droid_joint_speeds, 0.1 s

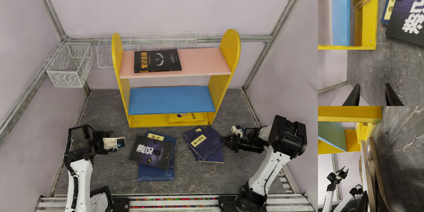R joints -28 120 54 -46 -75 -22, 309 -285 38, 38 90 -24, -11 -21 -97, 13. L joints 18 49 38 -36 32 99, 265 291 171, 70 -33 -63, -68 -6 -73, 36. Camera -134 71 872, 64 -1 -77, -2 -100 0

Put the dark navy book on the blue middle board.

[0.01, -0.01, 0.06, 0.05, 0.03, 0.03, 1.00, 0.00, 0.00, 0.00, 0.00, 0.00, 0.00, 0.60]
